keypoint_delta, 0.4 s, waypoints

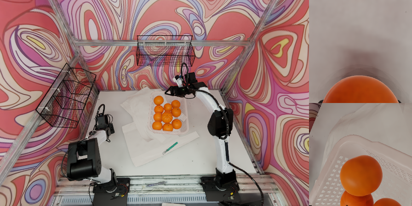R 112 698 659, -73 60 32, 68 60 42, 91. L -348 841 450, -33 78 52, 91 12 40, 60. Camera 881, 0 77 63, 100 0 0

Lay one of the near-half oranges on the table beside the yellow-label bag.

R490506503505506507502498501 L500501499513501506487498494
